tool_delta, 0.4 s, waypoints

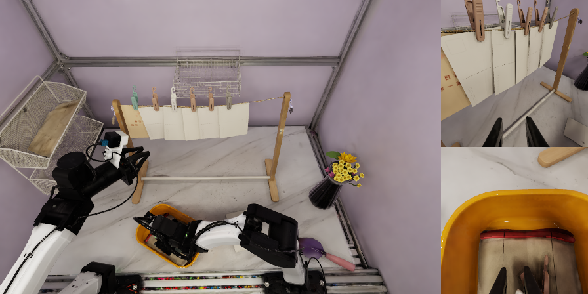R -207 837 274, -57 75 32, 49 0 87, 18. L -227 529 410, 61 17 77, 78 -1 -62, 23. Camera 888, 0 77 63, 100 -1 0

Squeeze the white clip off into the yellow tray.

R497499503499500500496 L499500500500499500501
